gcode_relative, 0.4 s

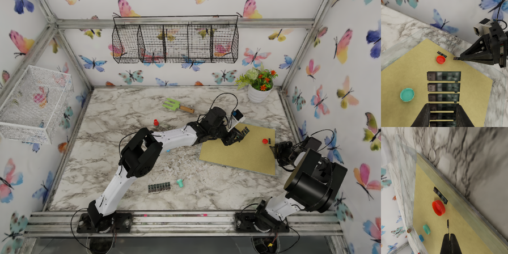R 306 -416 47, 70 20 -68, -67 -15 -73, 1. L 337 -245 112, 14 -87 -47, -92 -29 26, 31. Camera -142 -29 878, 57 0 -82, 0 -100 0

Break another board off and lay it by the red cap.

T1 G91 G1 X0.6 Y-0.2 Z0.7 A-0.1 B-0.1 C-0.1 S0.0
T2 G91 G1 X0.0 Y0.0 Z0.0 A0.0 B0.0 C0.0 S20.2
